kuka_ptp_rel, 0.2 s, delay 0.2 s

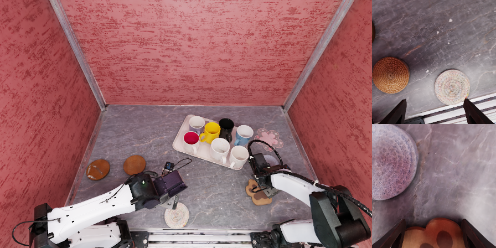R joints 16 80 34 -34 26 75, 233 -322 17, 25 -41 -88, -88 -48 -3, 74. L joints -63 63 54 -66 -16 -45, 138 136 141, 35 -9 -93, -27 -96 0, 75. Camera -119 62 883, 63 0 -77, 0 -100 1

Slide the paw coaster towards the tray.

R: PTP_REL {A1 9.27, A2 2.41, A3 2.75, A4 -1.28, A5 -1.10, A6 2.67}
R: GRIP(74.8)
L: GRIP(74.6)
